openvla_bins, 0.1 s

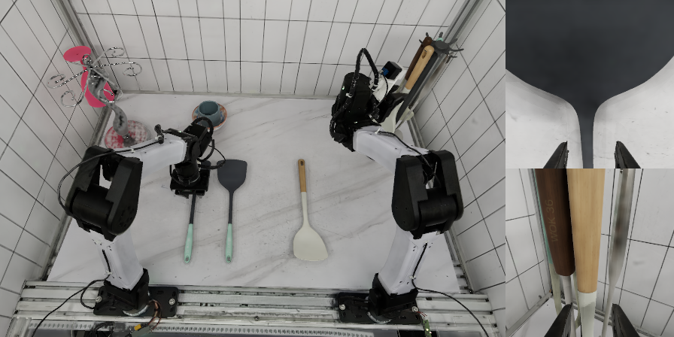R 386 -200 811, 91 -34 25, 42 77 -48, 28. L -176 78 916, -3 56 83, 100 3 2, 35. Camera 850, 2 -54 -84

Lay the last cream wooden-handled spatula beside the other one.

130 128 129 128 128 128 69 128 123 122 136 128 126 99
